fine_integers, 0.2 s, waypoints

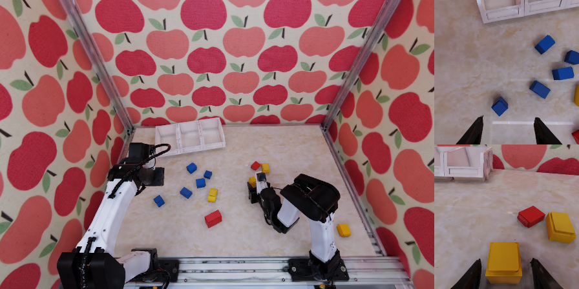R 349 -116 28, 91 22 -34, 24 -97 0, 56. L 294 301 185, 49 -1 -87, -1 -100 0, 56. Camera -126 43 883, 64 2 -77, 0 -100 -2
34856,-11552,2787,-24434,-2985,-17233,5563,29416,30070,18548,30373,-146,7890,5561

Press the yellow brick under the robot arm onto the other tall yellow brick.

34856,-11552,6787,-24433,-3054,-17098,5612,29471,30051,18617,30394,-309,7793,5596
